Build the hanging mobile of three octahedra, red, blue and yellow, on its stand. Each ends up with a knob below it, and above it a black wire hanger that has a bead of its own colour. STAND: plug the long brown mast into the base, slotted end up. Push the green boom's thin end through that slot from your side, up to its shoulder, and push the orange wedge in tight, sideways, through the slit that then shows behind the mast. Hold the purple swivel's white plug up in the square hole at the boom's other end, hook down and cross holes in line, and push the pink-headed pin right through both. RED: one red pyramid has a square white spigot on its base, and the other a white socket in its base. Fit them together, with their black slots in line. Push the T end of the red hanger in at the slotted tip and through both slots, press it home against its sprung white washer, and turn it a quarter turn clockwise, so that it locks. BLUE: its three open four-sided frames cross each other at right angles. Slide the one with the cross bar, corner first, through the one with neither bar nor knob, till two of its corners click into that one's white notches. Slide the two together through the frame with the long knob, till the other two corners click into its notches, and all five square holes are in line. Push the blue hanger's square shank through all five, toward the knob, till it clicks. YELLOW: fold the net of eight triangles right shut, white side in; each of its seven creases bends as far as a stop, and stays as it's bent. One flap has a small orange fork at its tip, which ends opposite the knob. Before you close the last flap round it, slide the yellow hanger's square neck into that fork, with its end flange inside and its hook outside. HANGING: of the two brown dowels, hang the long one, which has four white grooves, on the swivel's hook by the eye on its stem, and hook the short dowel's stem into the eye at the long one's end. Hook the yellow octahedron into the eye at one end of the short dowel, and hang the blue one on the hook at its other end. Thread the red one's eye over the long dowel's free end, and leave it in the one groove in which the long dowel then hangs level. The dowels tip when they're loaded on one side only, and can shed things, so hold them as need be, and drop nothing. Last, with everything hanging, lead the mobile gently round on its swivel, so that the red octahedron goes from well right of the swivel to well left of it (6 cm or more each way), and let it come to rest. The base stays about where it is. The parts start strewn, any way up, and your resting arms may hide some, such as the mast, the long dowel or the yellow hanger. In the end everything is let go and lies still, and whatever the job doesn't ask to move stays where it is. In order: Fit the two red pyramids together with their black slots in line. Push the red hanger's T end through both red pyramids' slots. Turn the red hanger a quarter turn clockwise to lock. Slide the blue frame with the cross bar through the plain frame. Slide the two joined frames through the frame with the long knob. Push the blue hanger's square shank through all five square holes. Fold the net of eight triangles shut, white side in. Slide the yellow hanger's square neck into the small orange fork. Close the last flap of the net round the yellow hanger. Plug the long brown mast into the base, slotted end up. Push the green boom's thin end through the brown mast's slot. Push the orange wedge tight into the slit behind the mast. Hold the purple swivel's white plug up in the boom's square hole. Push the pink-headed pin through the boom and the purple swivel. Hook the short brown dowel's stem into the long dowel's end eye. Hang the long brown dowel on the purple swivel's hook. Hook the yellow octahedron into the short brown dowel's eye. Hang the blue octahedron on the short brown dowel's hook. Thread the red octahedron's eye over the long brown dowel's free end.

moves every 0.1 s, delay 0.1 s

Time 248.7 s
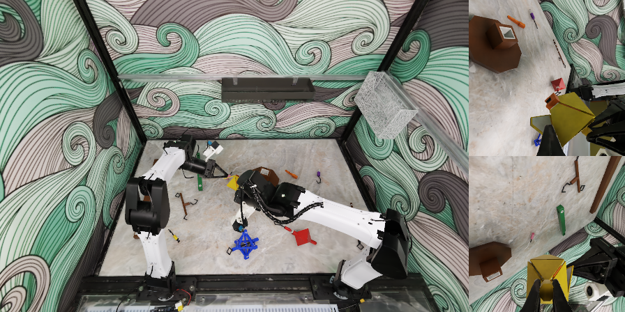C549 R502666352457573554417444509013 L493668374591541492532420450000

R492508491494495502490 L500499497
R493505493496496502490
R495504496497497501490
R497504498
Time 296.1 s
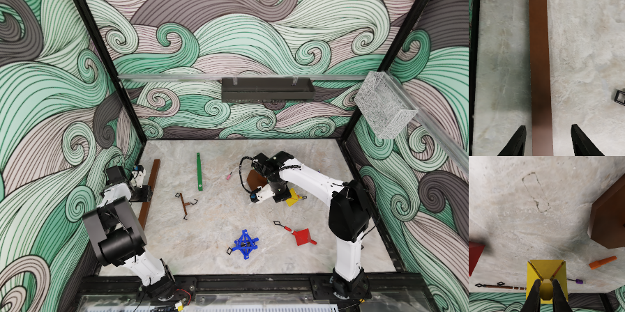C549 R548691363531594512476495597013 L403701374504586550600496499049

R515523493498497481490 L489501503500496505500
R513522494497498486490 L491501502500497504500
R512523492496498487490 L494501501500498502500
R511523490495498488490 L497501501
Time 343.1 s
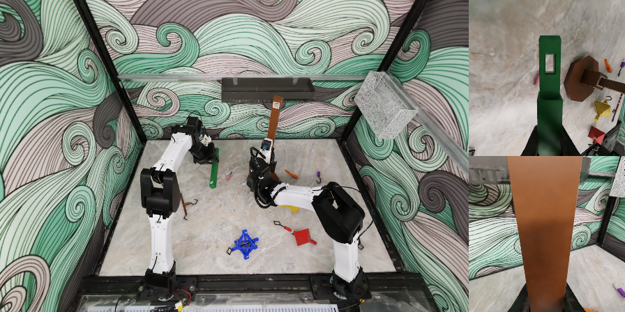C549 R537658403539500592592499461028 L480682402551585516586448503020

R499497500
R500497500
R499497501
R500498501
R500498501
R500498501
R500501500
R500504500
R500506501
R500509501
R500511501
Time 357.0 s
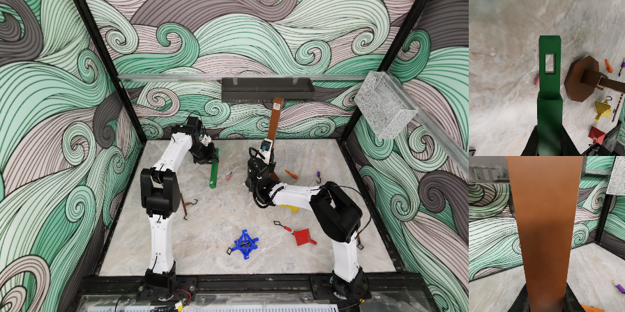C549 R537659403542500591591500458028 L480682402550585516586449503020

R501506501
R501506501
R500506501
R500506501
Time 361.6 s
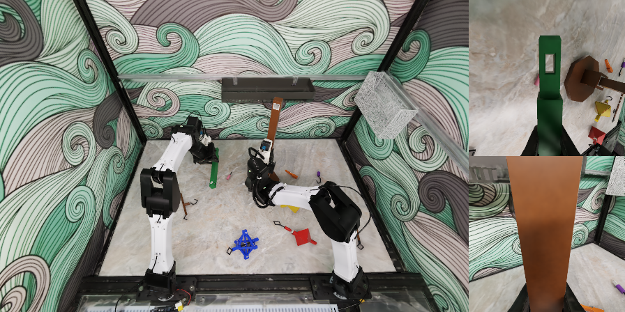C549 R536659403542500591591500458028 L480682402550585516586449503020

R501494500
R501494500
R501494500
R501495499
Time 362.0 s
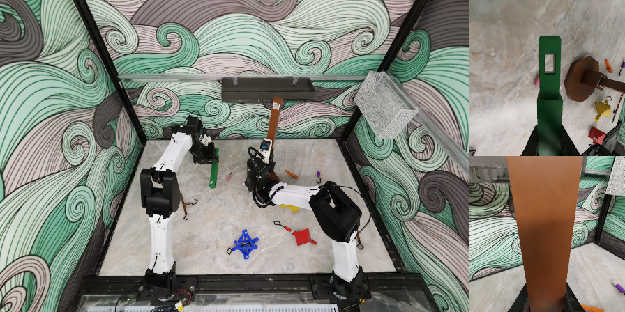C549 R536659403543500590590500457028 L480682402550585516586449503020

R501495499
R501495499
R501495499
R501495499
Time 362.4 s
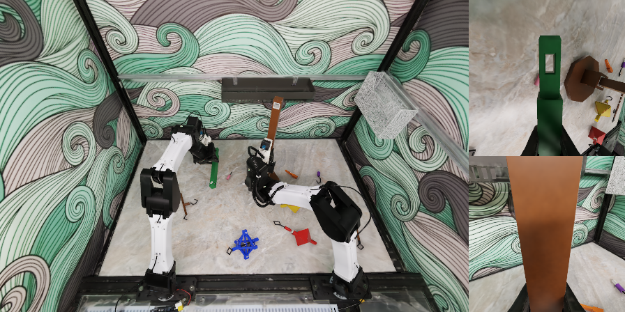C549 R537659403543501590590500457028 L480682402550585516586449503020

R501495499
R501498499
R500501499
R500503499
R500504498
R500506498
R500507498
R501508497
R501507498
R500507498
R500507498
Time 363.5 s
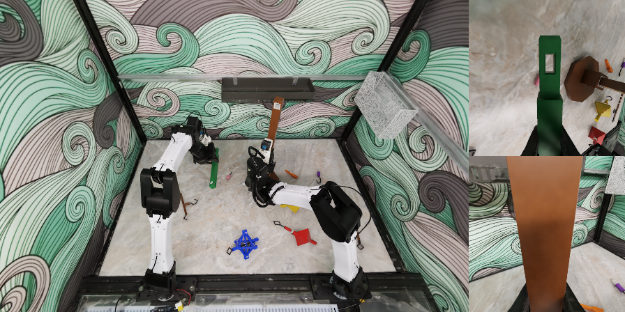C549 R537659403543501590590501457028 L480682402550585516586449503020

R500508498
R500507499
R500507499
R499507500
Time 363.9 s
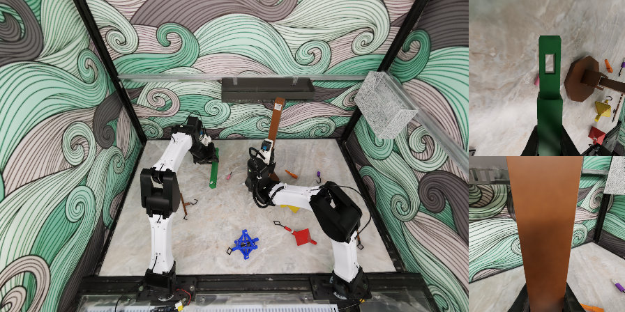C549 R537659403543500590590502457028 L480682402550585516586449503020

R499507500
R499507501
R499507501
R499507501
R499507500
R499506501
R499506501
R499506501
R499506501
R499501500
R499495499
R498494499
R498492500
R498492500
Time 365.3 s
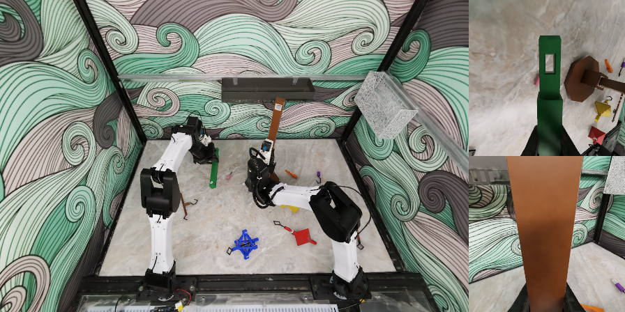C549 R537659403543500590590502457028 L480682402550585516586449503020

R498492499
R498492499
R498492499
R498492499
R498492499
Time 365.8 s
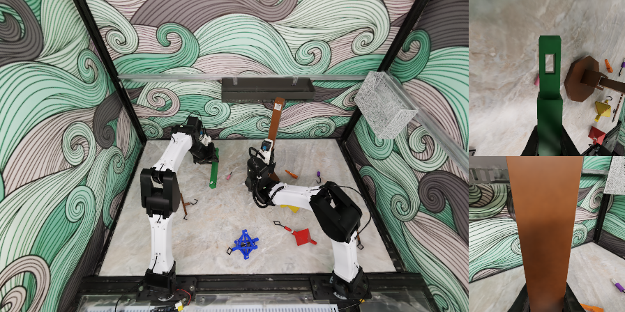C549 R537659403543500590590501457028 L480682402550585516586449503020

R499492499
R499493499
R499493498
R500493498
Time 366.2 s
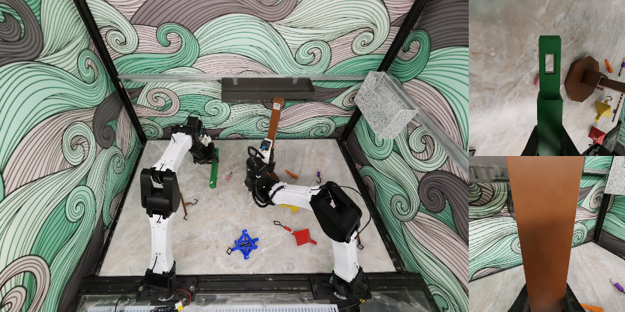C549 R537659403543501590590500457028 L480682402550585516586449503020

R500493498
R500493498
R501493498
R501493499
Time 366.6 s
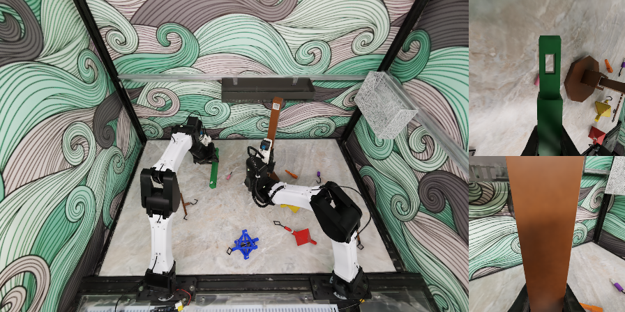C549 R536659403543501590590500457028 L480682402550585516586449503020

R501493499
R501493499
R501493499
R501497499
R501500500500501500490
R502503500
R502503500
R503504501
R505506501
R505507501499501501490
R505508501
R505508501
R505508501
R505508501
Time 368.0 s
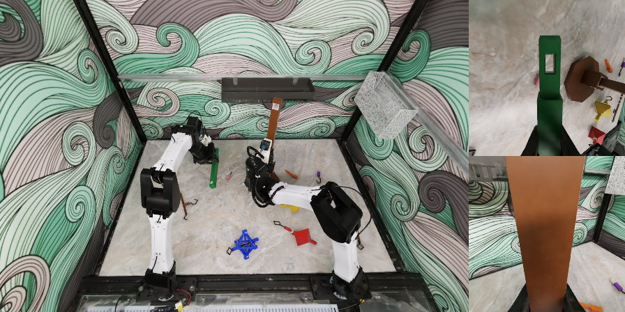C549 R536659403543502590590499457028 L480682402550585516586449503020

R505507501
R505507501
R505507501
R505508501
R505507501
R504507501
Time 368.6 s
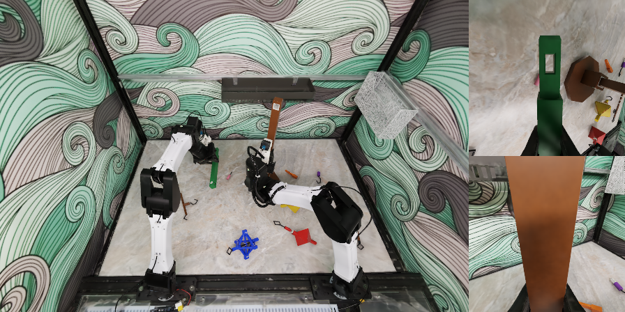C549 R537659403543502590590500457028 L480682402550585516586449503020

R503507501
R502507501
R501507501
R501507501
R501507501
R501507501
R500507501
R500507501
R500507501
R500507501
R501506501
R501504500
R501506500
R501507501
R500507501
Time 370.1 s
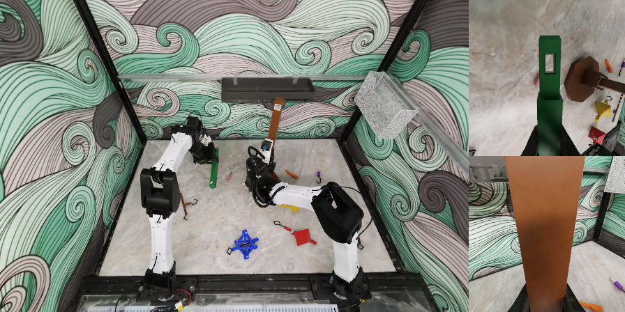C549 R537659402543502590590501457028 L480682402550585516586449503020

R500507501
R500507501
R501507501
R500507501
R500507501
R500507501
R500507501
R500507501
R500507501
R500507501
R500507501
R500507501
R499500501
R497494501
R497493501
R498494501
R499494501
R499494501
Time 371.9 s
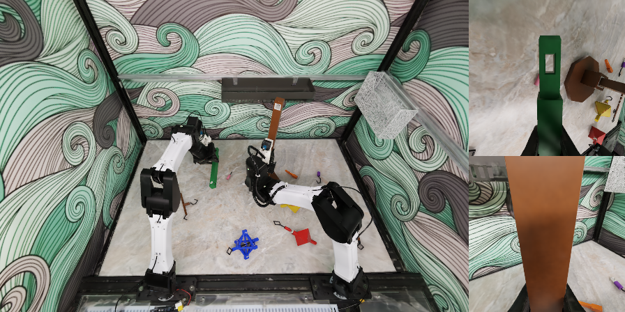C549 R537659403543502590590501457028 L480682402550585516586449503020

R499494501
R499494501
R499494500
R499494500
R499494500
R500494500
R500494500
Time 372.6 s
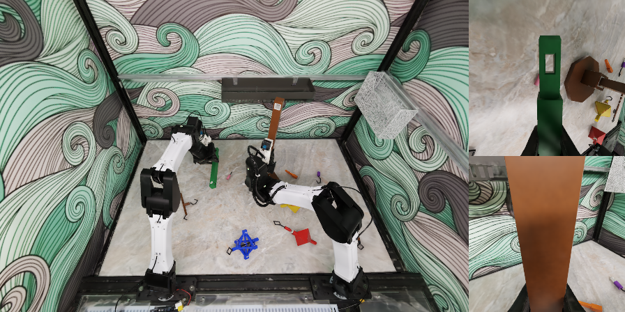C549 R537659403543503590590501457028 L480682402550585516586449503020

R500494500
R500494500
R500494500
R501495500
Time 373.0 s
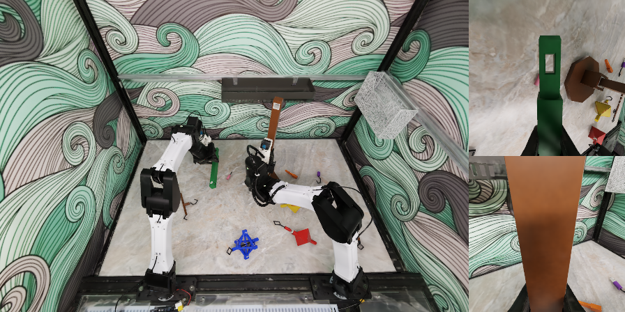C549 R537659403543503590590499457028 L480682402550585516586449503020

R501495500
R501498500
R501501500
R500504500
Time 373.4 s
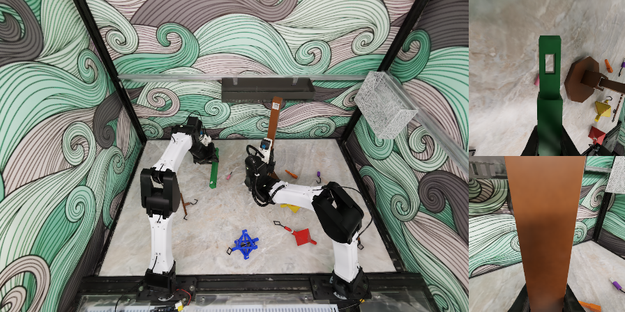C549 R537659403543503590590499457028 L480682402550585516586449503020

R501505500
R501506500501501502490
R500508500
R500508500
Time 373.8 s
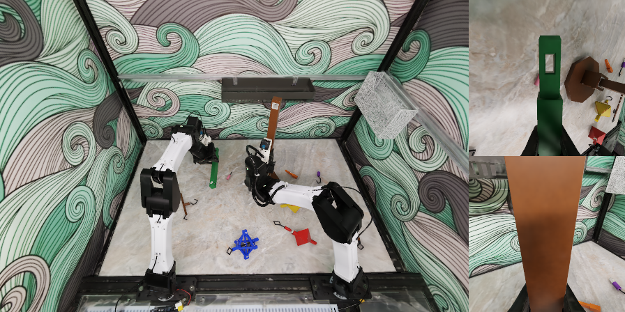C549 R536659403543503590590498457028 L480682402550585516586449503020

R500507500
R501508500
R500508500
R500508500
R501508500
R500507500
R500507500
R500507501
R499507501
R499507502
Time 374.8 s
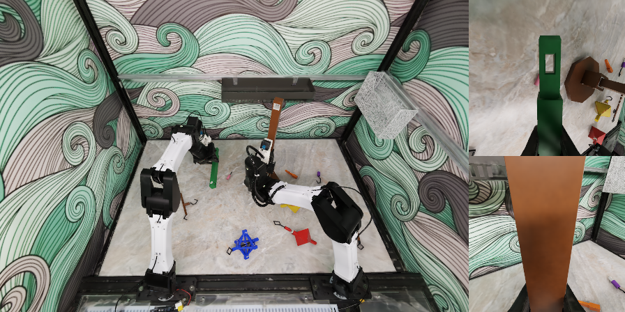C549 R537659402545503589589500455028 L480682402550585516586449503020

R499507502
R498507502
R498507501
R498505501499499500490
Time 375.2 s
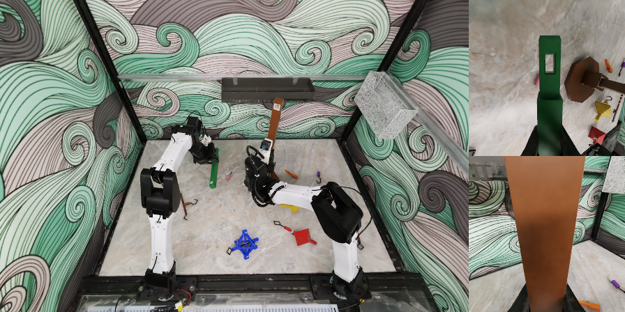C549 R537659402545502589589500455028 L480682402550585516586449503020

R499504501
R498505501
R498507502
R498507502
R498507502
R498507502
R498507502
R498507502
R498507502
R498507502
R498507502
R498507502
R498507502
R498507502
R498507502
R497507502
R498500501499500500490
R499493501
R499493501
R499494501
R499494501
R499494501
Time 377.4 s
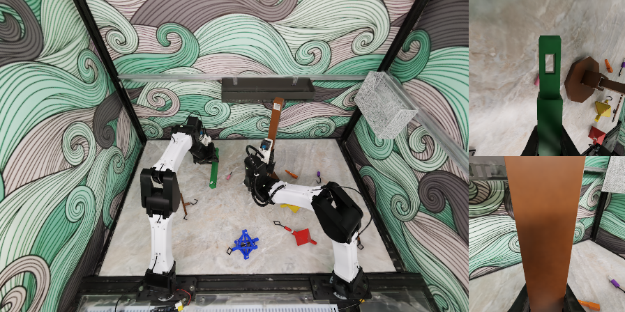C549 R537659402545503589589500455028 L480682402550585516586449503020

R499494501
R499494501
R499494500
R499494500
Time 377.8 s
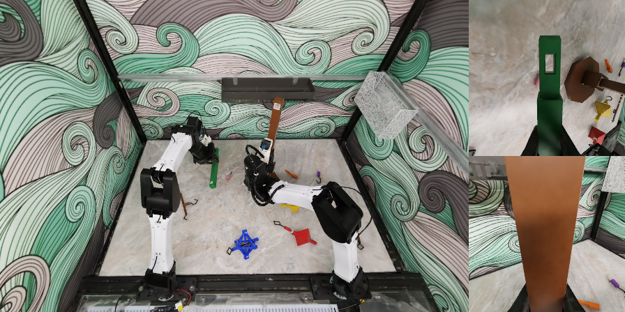C549 R537659402546503589589500454028 L480682402550585516586449503020

R499494500
R499494500
R500494500
R500495500
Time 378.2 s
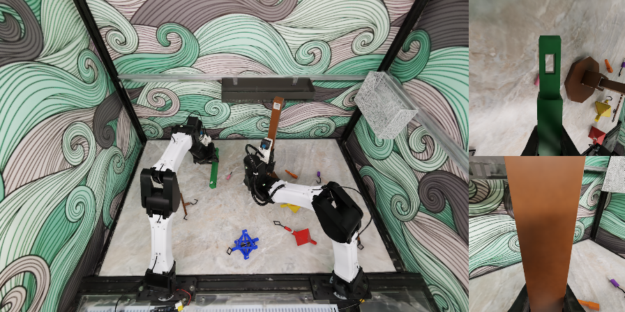C549 R537659403546504589589500454028 L480682402550585516586449503020

R500495499
R499498499
R499501499
R499504499
R499504499
R499505499
R499507499
R499507499
R499507499
R499507499
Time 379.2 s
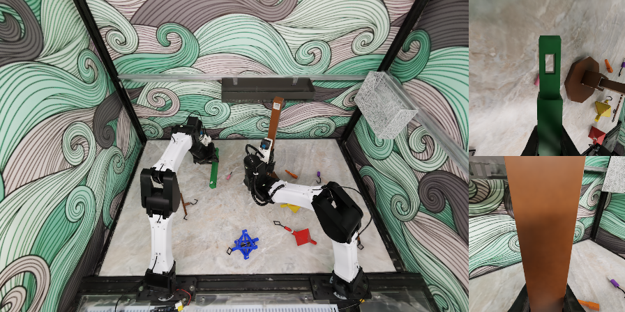C549 R537659403546504589589499454028 L480682402550585516586449503020

R499507499
R499507499
R499506500
R499506500
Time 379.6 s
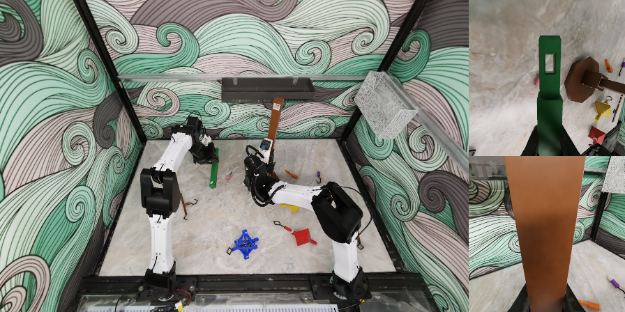C549 R537659402545503589589500455028 L480682402550585516586449503020

R499506501
R499506501
R500506501
R500506501
R500506501
R500506501
R499506501
R500506501
R500505500
R500504500
R500506501499501500490
R500507501
R500507501
R500507501
R500507501
R500507501
R500507501
R500507501
R500507501
R500507501
R500507501
R500507501
R500507501
R500507501
R500507501
R500500501
R501493500
R501494500
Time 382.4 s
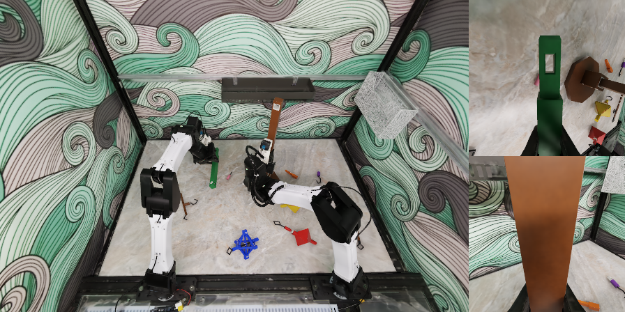C549 R537659402546503589589500454028 L480682402550585516586449503020

R500494500
R500494500
R500494500
R500494500
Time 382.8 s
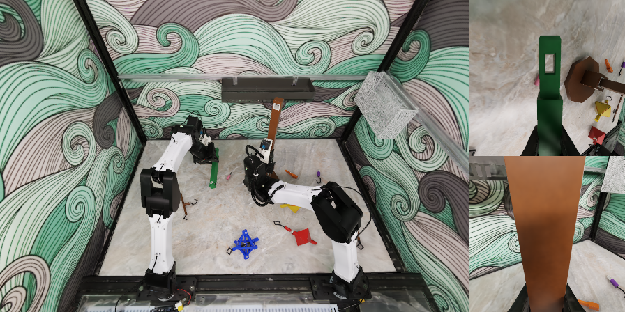C549 R537659402546503589589500454028 L480682402550585516586449503020

R500494500
R500494500
R500494499
R500494499
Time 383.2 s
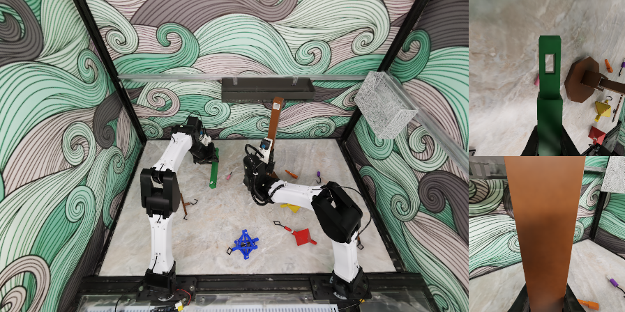C549 R537659402546504589589499454028 L480682402550585516586449503020

R500494499
R500495499
R500495499
R500495499
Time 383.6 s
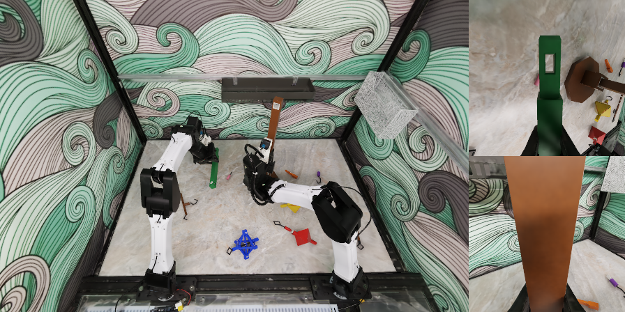C549 R537659403546504589589499454028 L480682402550585516586449503020

R501498500
R502501500
R502503501500499500490
R503504501
R503506501
R503508502500498500490
R503508502
R503508502
R503507502
R502507502
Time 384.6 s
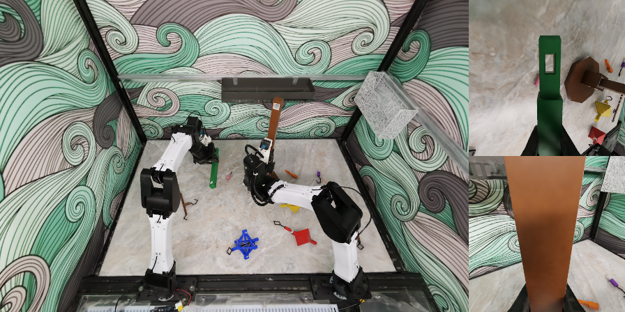C549 R537659402546503589589500454028 L480682402550585516586449503020

R501507502
R500507502
R500507502
R500507502
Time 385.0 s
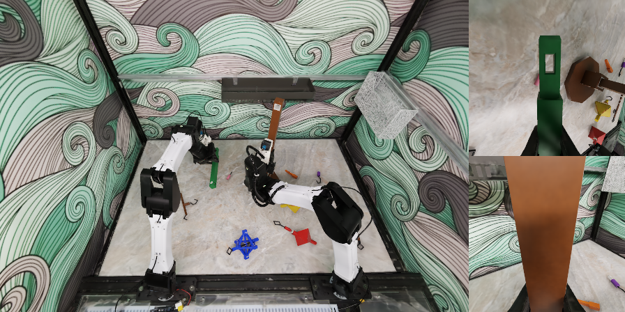C549 R537659402545503589589500455028 L480682402550585516586449503020

R500507502
R500507502
R500507502
R500506502
R500506502
R500507502
R500506502
R500504501499500500490
R500505501
R500507502
R500507502
R500507502
R500507502
R500507501
R500507501
R500506502
R500507502
R500507501
R500507501
R500507501
R500507502
R500507502
R500507502
R500505501
R501504501499501500490
R501505501
R501507502
R501507502
R501506502
R501506502
R501507502
R501507502
R501506502
R501507502
R501507502
R501507502
R501506502
R501506502
R501507502
R501506502
R500500501
R499494501
R499494501
R499495500
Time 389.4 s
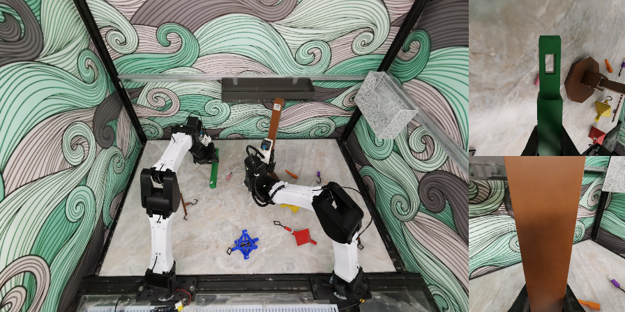C549 R537659402545503589589500455028 L480682402550585516586449503020

R499495499
R499495499
R499495499
R499494499
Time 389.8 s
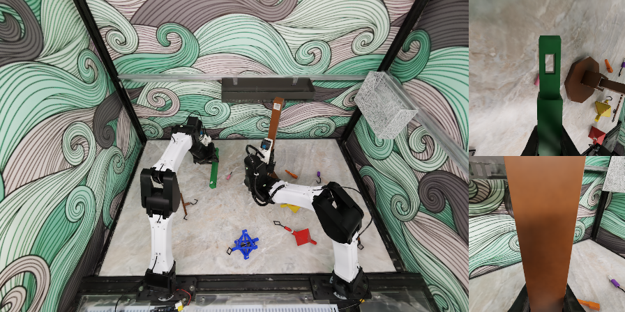C549 R537659402545504589589500455028 L480682402550585516586449503020

R500495499
R500495499
R501495499
R501495499
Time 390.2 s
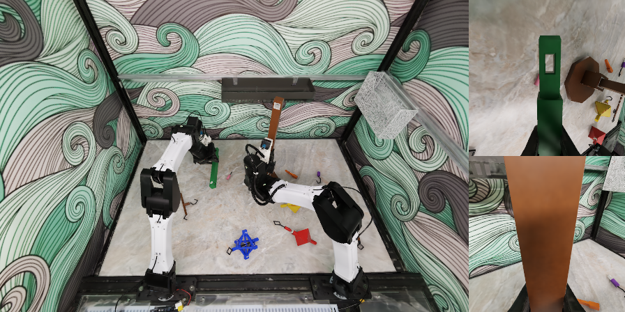C549 R537659403545504589589500455028 L480682402550585516586449503020

R501495499
R501495499
R501495499
R501497500501500500490
R502499500500498500490
R501500500501496499490
R501500499501495499490
R500503499501495500490
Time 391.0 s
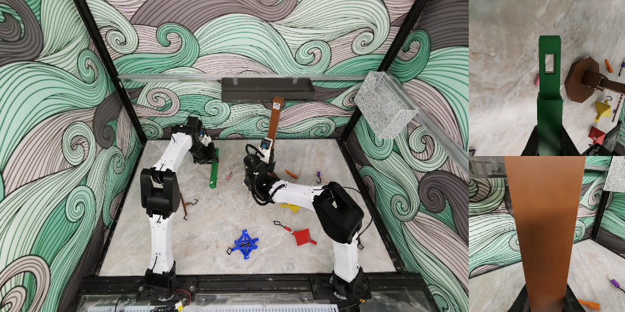C549 R537659403544504590590499456028 L480682402550585516586449503020

R500505499501497500490
R500508500
R500510500
R500513500
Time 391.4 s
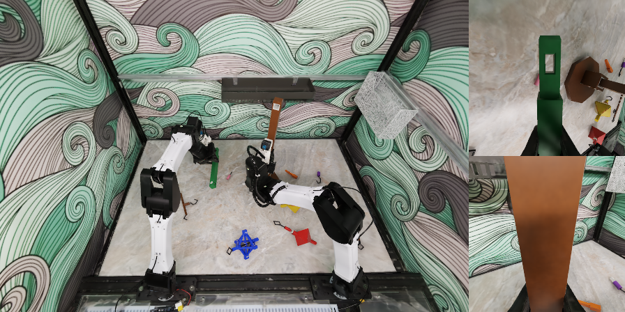C549 R537659402543503590591499457028 L480682402550585516586449503020

R500515501
R500516501
R500518501
R500518502
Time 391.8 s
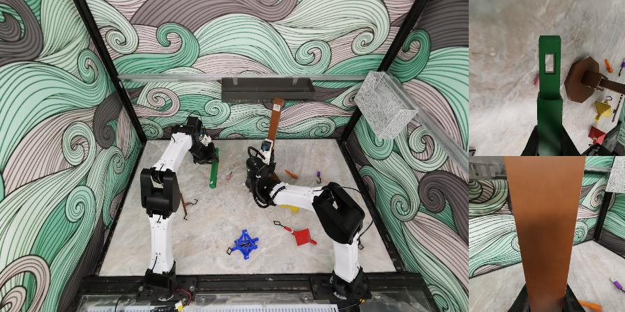C549 R537659402542503591591500458028 L480682402550585516586449503020

R500518502
R500518502
R500517502
R500518502
R500518502
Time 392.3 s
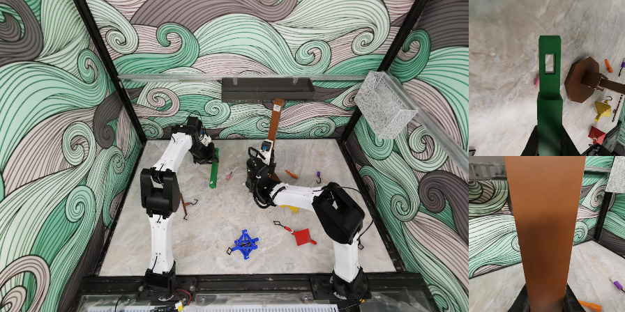C549 R537659402542502591591500458028 L480682402550585516586449503020

R500517503
R500517503
R499517503497498499490
R499516504497498499490
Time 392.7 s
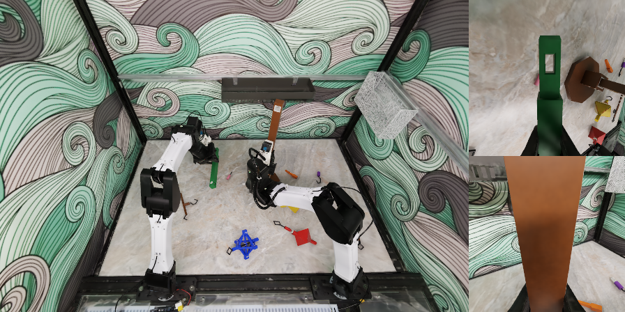C549 R537659401542502591591501458028 L480682402550585516586449503020

R499517504497498499490
R499517504497498499490
R499517504497499499490
R500508502499499500509
R500499500500500500500
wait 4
R501501502
R502502503500500499500
R502502504501499498500
R502503504
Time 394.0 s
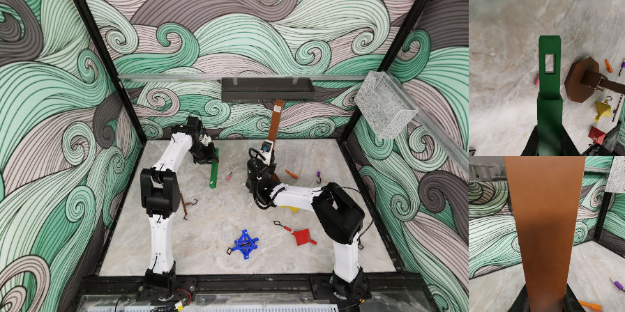C549 R537659401542502591591501458028 L480682402550585516586449503020

R502505504
R504500503
R505497502504501502500
R505499502504501502500
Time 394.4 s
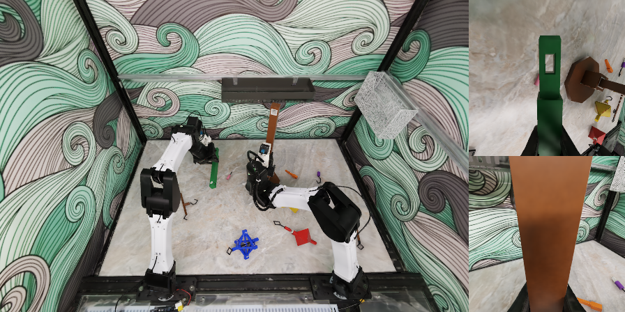C549 R536663402540502592592496460028 L480682402550585516586449503020

R505499503503501502500
R504501503503501502500
R504504503503501502500
R504504503503501503500
